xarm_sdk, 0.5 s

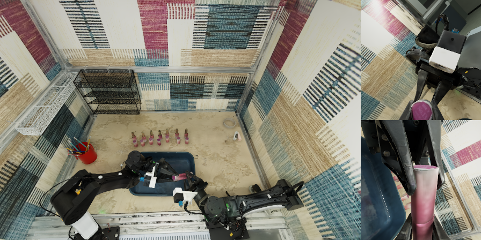R 155 -127 215, 92 40 -2, 20 -43 88, 24. L 143 -74 242, -52 -85 7, -56 28 -78, 23. Camera -116 -48 911, 65 -10 -75, -14 -99 2
right.set_servo_cartesian([154.6, -127.2, 214.6, 91.2, -28.1, 112.7])
right.set_gripper_position(220)
left.set_servo_cartesian([143.1, -74.0, 241.9, -85.0, -38.9, 145.4])
left.set_gripper_position(213)

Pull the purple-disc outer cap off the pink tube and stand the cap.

right.set_servo_cartesian([154.6, -126.1, 214.6, 91.2, -28.1, 112.7])
right.set_gripper_position(385)
left.set_servo_cartesian([142.8, -73.6, 242.3, -84.8, -39.1, 145.3])
left.set_gripper_position(0)
